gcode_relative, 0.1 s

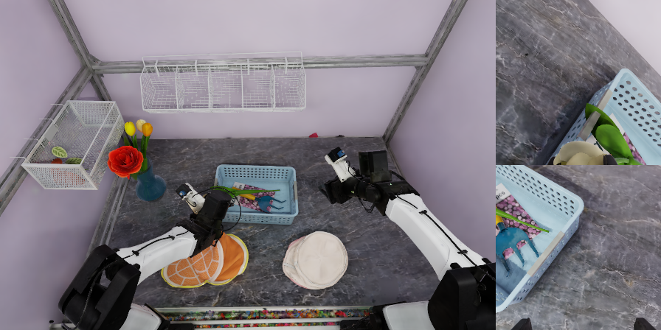R 381 -211 194, 61 36 -71, 51 -86 0, 64. L 370 178 134, 84 16 -51, 46 -72 52, 27. Camera -101 49 892, 63 0 -78, -2 -100 -1

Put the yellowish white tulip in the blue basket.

T1 G91 G1 X0.0 Y0.0 Z0.0 A0.0 B0.0 C0.0 S65.3
T2 G91 G1 X0.0 Y0.0 Z0.0 A-0.2 B-0.1 C-0.1 S23.2
